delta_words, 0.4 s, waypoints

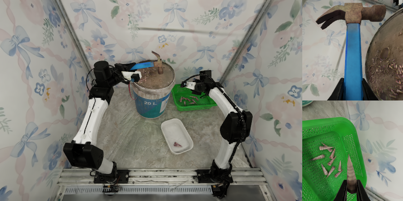R 308 659 662, -14 70 70, 18 -68 71, 14. L -88 407 558, 68 2 73, 19 96 -20, 25. Camera 884, 0 78 63, 100 -1 0

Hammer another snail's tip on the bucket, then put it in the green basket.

R right 22 down 74 away 39 tipnear 6 cw 8 tipleft 3 close 14 L right 0 tipaway 0 close 25
